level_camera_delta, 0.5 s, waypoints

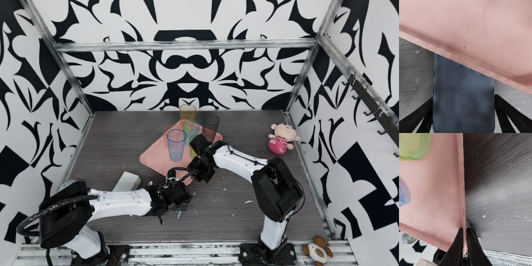R -26 809 404, -38 92 4, 78 34 -52, 4. L -118 854 333, 4 87 49, 99 1 -10, 89. Camera 883, 0 78 62, 100 0 0

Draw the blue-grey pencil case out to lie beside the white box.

R500500500500500500496 L488500492499500500480
